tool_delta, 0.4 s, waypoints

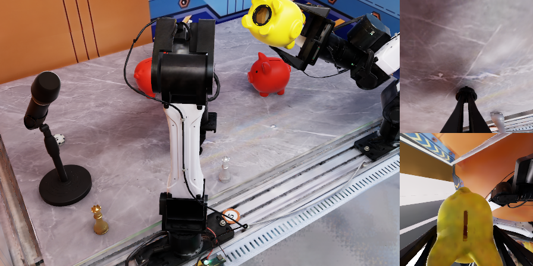R 181 405 802, -87 -48 -13, -40 83 -38, 94. L -14 697 736, 0 100 -5, 100 0 -6, 8. Camera 712, 0 66 75, 100 0 0

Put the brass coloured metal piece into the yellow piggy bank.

R500500500500500500459 L421435378504526478532
